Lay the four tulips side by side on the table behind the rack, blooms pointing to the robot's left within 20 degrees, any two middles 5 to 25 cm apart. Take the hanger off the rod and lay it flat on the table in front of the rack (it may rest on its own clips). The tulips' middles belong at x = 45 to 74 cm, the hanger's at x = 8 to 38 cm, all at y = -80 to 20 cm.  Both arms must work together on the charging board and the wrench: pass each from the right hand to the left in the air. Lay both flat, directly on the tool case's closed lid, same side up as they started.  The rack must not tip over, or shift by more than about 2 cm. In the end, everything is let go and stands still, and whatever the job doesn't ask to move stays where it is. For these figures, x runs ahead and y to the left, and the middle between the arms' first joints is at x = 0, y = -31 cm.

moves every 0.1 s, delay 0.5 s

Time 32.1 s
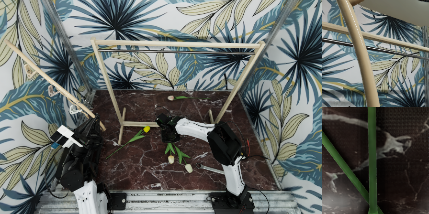C551 R519718357500598519600500504014 L450610329543442569583496444007

R507470445495505498490
R509458460500511499490
R511448472504516500490
R512442500510526503490
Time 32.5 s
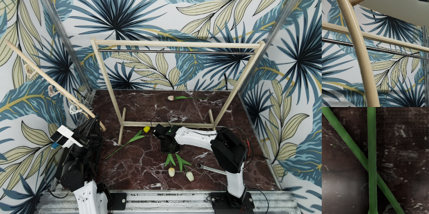C551 R518717339502599512600497505014 L450610329543442569583496444007

R511438523515533506490
R510445550517538508490
R513453568516540509490
R518465581514540509490
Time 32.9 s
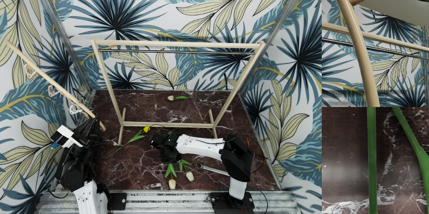C551 R519710324503600508600497502014 L450610329543442569583496444007

R519475583512538508490
R519486582510535508490
R517491582510534508490
R517491584512534509490
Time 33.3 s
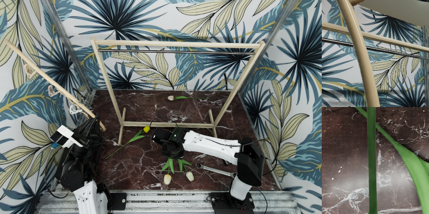C551 R519695330499598518596505474014 L450610329543442569583496444007

R517490586513534510490
R518493586515533510490
R520496586515533510490
R521502585516533508490
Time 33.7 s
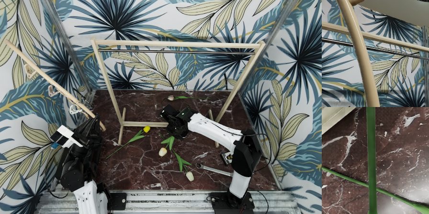C551 R526690357500596527578517440014 L450610329543442569583496444007

R522507585517532507490
R523515581518531506490
R524521578519530504490
R523527571518527503490
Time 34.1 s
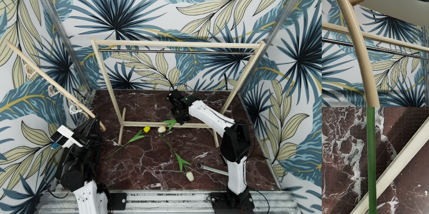C551 R532691383502594535552529420014 L450610329543442569583496444007

R521529566518524502490
R516527549514518502490
R512523537512513501490
R507512522508508500490
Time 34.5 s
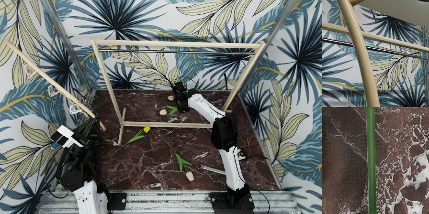C551 R539698409508589545525542413014 L450610329543442569583496444007

R503502515507505500490
R504502508504504498490
R505502504503503498490
R505501503502503498517
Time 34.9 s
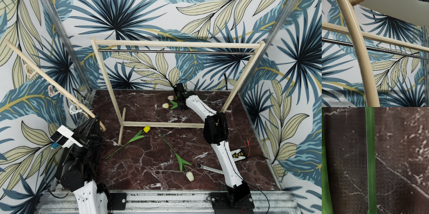C551 R545714426517584552506551414014 L450610329543442569583496444007

R505502503502503498517
R506501501501503497515
R506501501501503497500
R505501501501503498500
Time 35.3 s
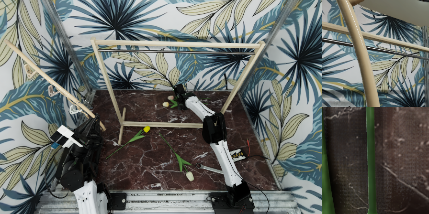C551 R545716429517582555503555417014 L450610329543442569583496444007

R503500501
R501499501
R500498501
R499498501
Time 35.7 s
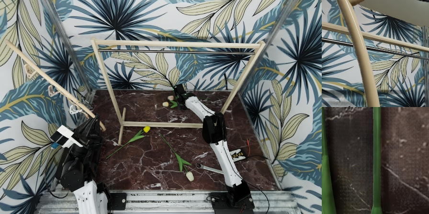C551 R546716430517581555503556417030 L450610329543442569583496444007

R499497501
R499497501
R499497501
R499498501
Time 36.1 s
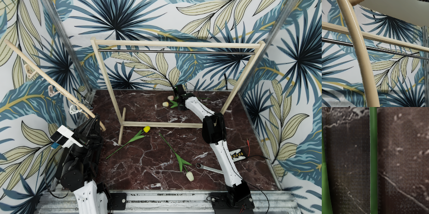C551 R547717430520581555503556417030 L450610329543442569583496444007

hold
hold
hold
hold
R499496496
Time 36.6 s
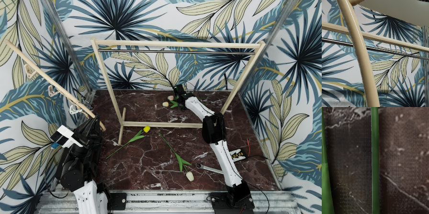C551 R547716430520580556502557418030 L450610329543442569583496444007

R498491494499499499500
R494481481494490496500
R489470468490482493500
R483461449484466489500
R475450435479452487500
R469449425479444487500
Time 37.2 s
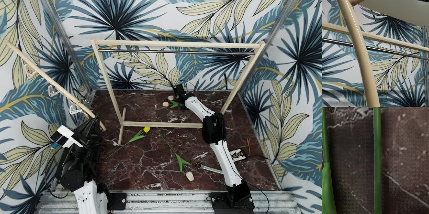C551 R547716430520580556502557418030 L450610329543442569583496444007

R467453421479440487500
R471464415479439488512
R475471414479439488512
R479477412480440489511
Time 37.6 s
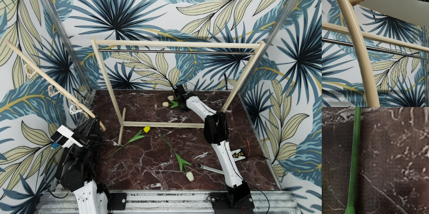C551 R548714421520586547519544412030 L450610329543442569583496444007

R480477411481440491505
R482479410482440493500
R483481409483440494500
R485483409483441495500
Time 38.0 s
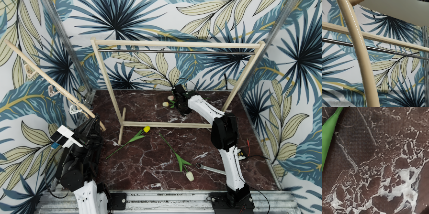C551 R539701399508593536567522429038 L450610329543442569583496444007

R487485409483442496500
R489487414485447497500
R492488419486452498500
R494489438490465500500
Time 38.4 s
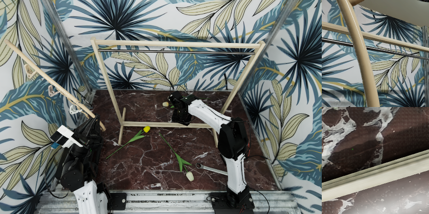C551 R534697374503598520597502474045 L450610329543442569583496444007

R496490454492476501500
R499492472495486502500
R501493481496492502500
R502493484497495503500
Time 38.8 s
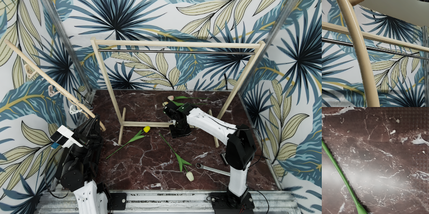C551 R529694350503600506596495527045 L450610329543442569583496444007

R502492485497496503500
R502492486497496503500
R501492487498497503500
R500493488498497503500
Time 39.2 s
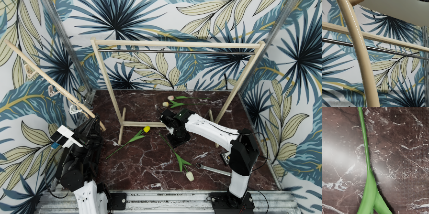C551 R528693339504600501587496549045 L450610329543442569583496444007

R500496491498498502500
R500500495
R500502499
hold
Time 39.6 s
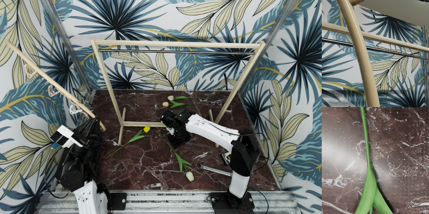C551 R528693338504600501586497550045 L450610329543442569583496444007

hold
hold
hold
hold
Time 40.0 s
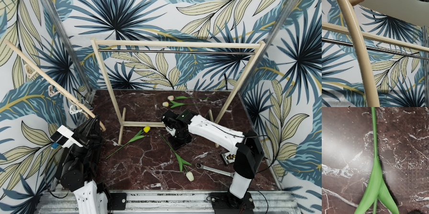C551 R528691336501600499585500552045 L450610329543442569583496444007

R494512507503500502500
R487522512506499505500
R487547513506499506500
R486565513506499506500
R491569509503499503500
R493565507502499501500
R494545506502500501500
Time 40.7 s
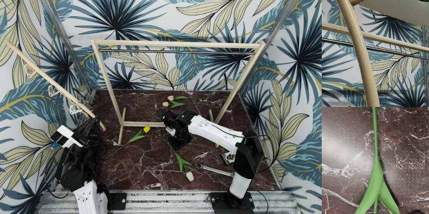C551 R528693336501600499585500552045 L450610329543442569583496444007

R497528504501500501500
R496513505
R497508504
R499507503500500500482
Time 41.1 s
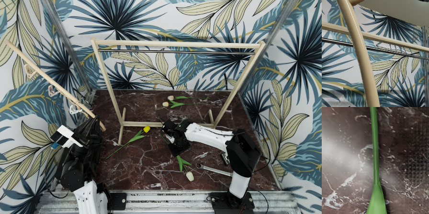C551 R529709335501600499585500553045 L450610329543442569583496444007

R500507502500500499482
R500507502500500499490
R500507502
R500506502
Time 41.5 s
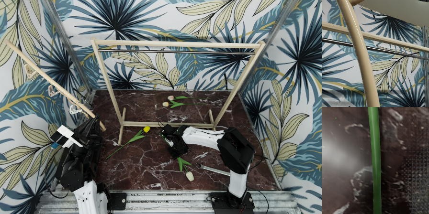C551 R529719335501600499584499554045 L450610329543442569583496444007

R500504502
R499504501500500500471
R499504501500501500471
R500504501500500500487
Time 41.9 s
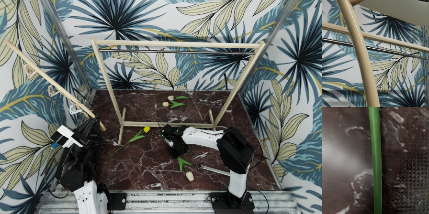C551 R528720335501600499584499554029 L450610329543442569583496444007

R500504501500501500487
R500504500500500500487
R499504500
R500504500
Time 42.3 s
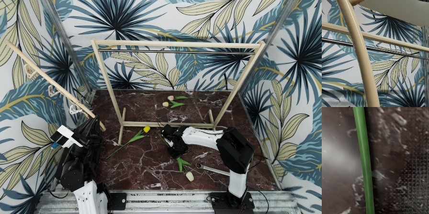C551 R528720335501600499584500554014 L450610329543442569583496444007

R501504499
R501504499
R501504499
R501504500
R501504500
R501504499
R501504499
R501504499
R501504500
R501504499
R501504499
R501499496498501498490
R502494492497501498490
R503479486496503496490
R506465478494504495490
R503447481496513498490
R499433488500522502490
R495426510505534509490
R492427526508542513490
R496442543507548514488
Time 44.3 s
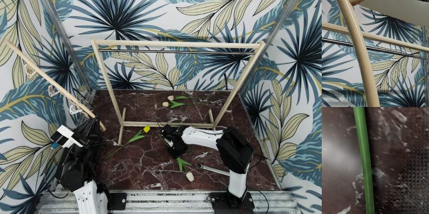C551 R528719334503600497584499554014 L450610329543442569583496444007

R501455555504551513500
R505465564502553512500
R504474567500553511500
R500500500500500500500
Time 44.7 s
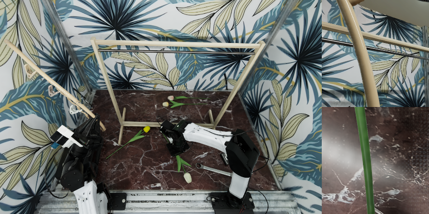C551 R526705334500600498593501537006 L450610329543442569583496444007

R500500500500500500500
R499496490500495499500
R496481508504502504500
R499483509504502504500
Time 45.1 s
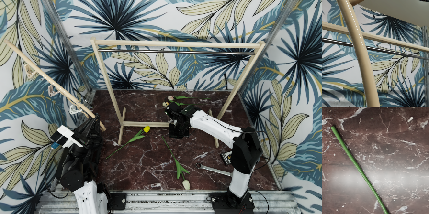C551 R525693353488599509599513490000 L450610329543442569583496444007

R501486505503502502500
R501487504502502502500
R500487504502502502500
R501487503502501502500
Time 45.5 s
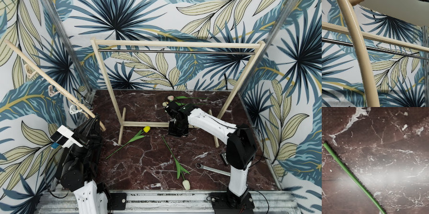C551 R525696354489599506598512484000 L450610329543442569583496444007

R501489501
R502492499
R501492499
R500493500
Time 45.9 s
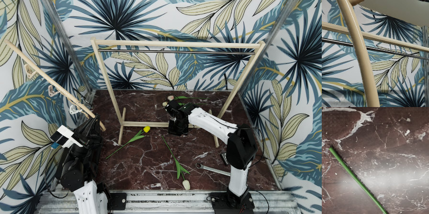C551 R525695356488599508598513484000 L450610329543442569583496444007

R500494500
R500496500
hold
hold
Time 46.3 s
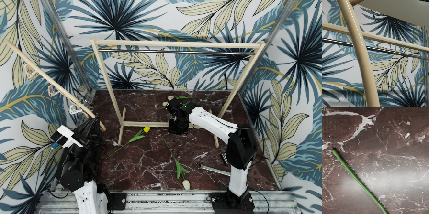C551 R525694356488599508598513484000 L450610329543442569583496444007

hold
hold
R500500492500495499514
R501499485499491497507
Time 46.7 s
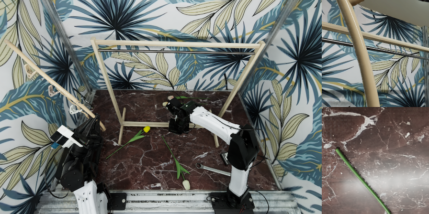C551 R525692356487599509598515484000 L450610329543442569583496444007

R503496464498477494527
R507494445497466490520
R507494430496458488531
R508495428496455487519
R508499446497465489510
R508504462498476491500
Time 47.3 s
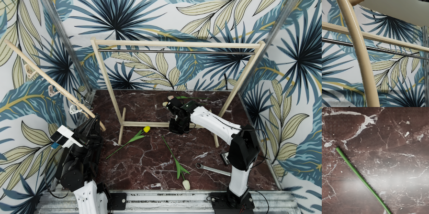C551 R525691355487599509598515486012 L450610329543442569583496444007

R508507480499486493500
R508509489499492494500
R506508493500494495500
R506507494500495495500
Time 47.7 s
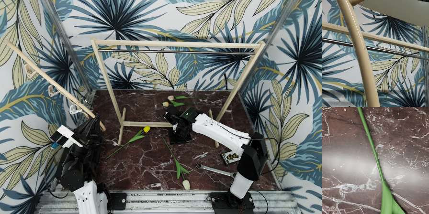C551 R524686336490599503597509522046 L450610329543442569583496444007

R505507494500496495500
R505507495500496495500
R505507495500497496500
R504505498500498497500
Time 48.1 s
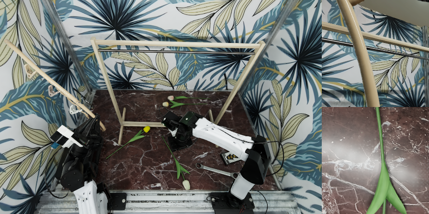C551 R525685331493600501594507534046 L450610329543442569583496444007

R502503499
hold
hold
hold
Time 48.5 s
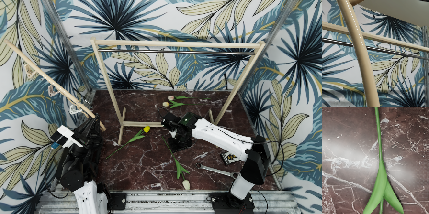C551 R525686330495600501593504536046 L450610329543442569583496444007

hold
R492511506502499504500
R485522512504498507500
R485546513504498507500
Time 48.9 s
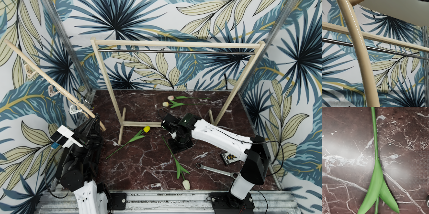C551 R526687329497600501593502537046 L450610329543442569583496444007

R485563514504498507500
R491568510502499504500
R493565507501500503500
R494545506500501502500
R496529504500501502500
R496514505
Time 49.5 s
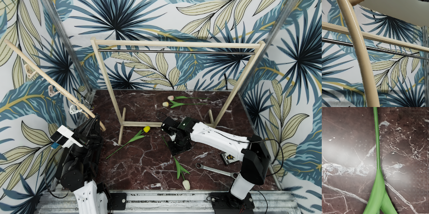C551 R526695329496600502592503539046 L450610329543442569583496444007

R498509503499501501500
R499507502499501501482
R499506502499501501482
R499506502499501501489
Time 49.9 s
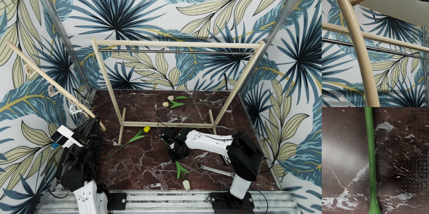C551 R527714328498600501591501541046 L450610329543442569583496444007

R499506502
R500506502
R500506502
R501505501498501500471
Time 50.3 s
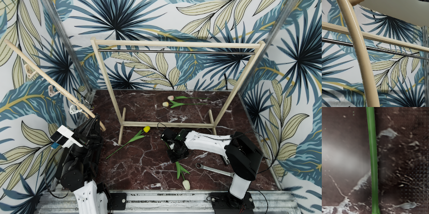C551 R527715329497600502591502541034 L450610329543442569583496444007

R500503500499501500471
R499501499499500500490
hold
hold
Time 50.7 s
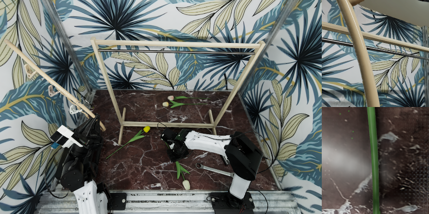C551 R526715329497600502591502541028 L450610329543442569583496444007

hold
hold
hold
hold
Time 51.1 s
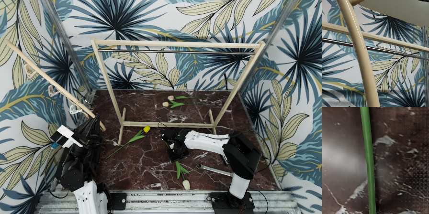C551 R527717330497600501592502540000 L450610329543442569583496444007

hold
R500499500500500500540
R501499500500500500540
R501500499500500499526
R501502497500499498500
R500506495500499496500
R501510495499499496500
R500510495499499496500
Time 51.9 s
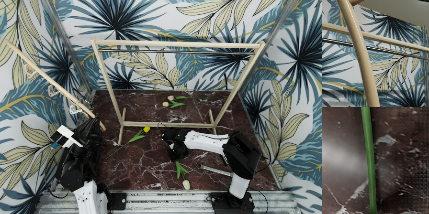C551 R527717329497600501592502540026 L450610329543442569583496444007

R500508497
R500504499
R500503498
R500503499501500499489
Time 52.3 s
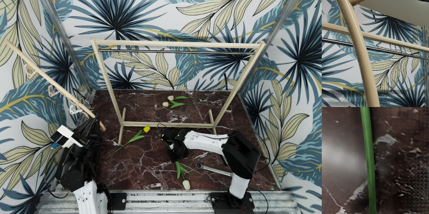C551 R527718329498600500591502540039 L450610329543442569583496444007

R500503499501500499489
R500503499501500499493
R500503498
R500503499
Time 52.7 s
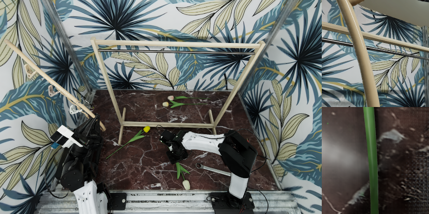C551 R527720328500600498591500541039 L450610329543442569583496444007

R500503499
R500503499500500500471
R500503499500500500471
R502503499500501499488
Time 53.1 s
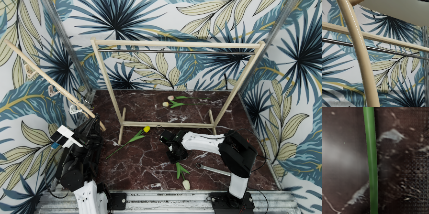C551 R527720328501600499591500542029 L450610329543442569583496444007

R502503499500501499488
R502503499500501499488
R502503499
R502503499
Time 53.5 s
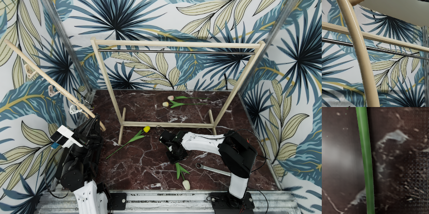C551 R526720328501600499591500542012 L450610329543442569583496444007

R502503499
R502503499
R502503499
R502503499
R502503499
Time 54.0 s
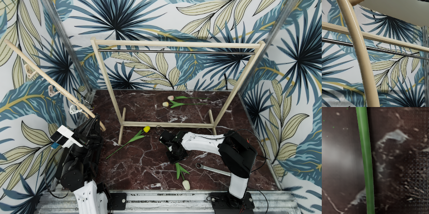C551 R526720328501600499591500541012 L450610329543442569583496444007

R502503499
R502503499
R502503499
R502503499
R502503499
R502503499
R502498498
R502493498
R504478495499503498490
R504463493498505498490
R502445500501515501490
R497431509505524506490
R495428527509534512490
R496433542510541514490
R500447558507546513490
R503457569505548513490
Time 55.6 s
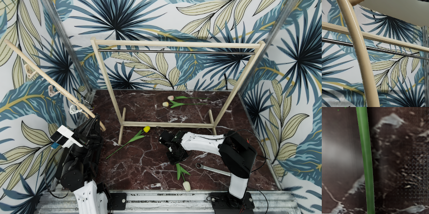C551 R527718326504600497592497539012 L450610329543442569583496444007

R505467575503548512490
R506477576501548512490
R508481576500547513490
R508480576501547515490
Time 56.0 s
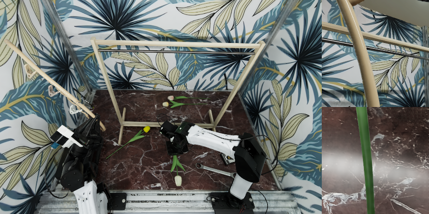C551 R523701334493600505599506510012 L450610329543442569583496444007

R509479578503547516490
R510480579504548516490
R511489578505548515490
R513497577506548513490
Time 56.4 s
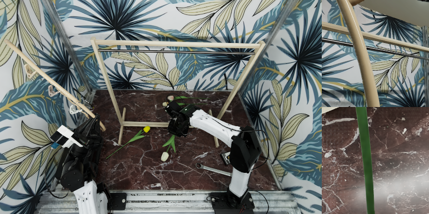C551 R524693359487598515591518463012 L450610329543442569583496444007

R514513571506545509490
R514524567508543506490
R512534555507536502490
R510538546507530500490
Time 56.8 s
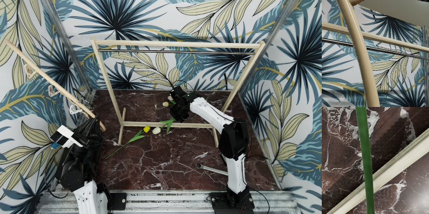C551 R526691384484595525561530426012 L450610329543442569583496444007

R508531535507520499490
R507522526507513499490
R507506519506507500490
R506497516506504500490
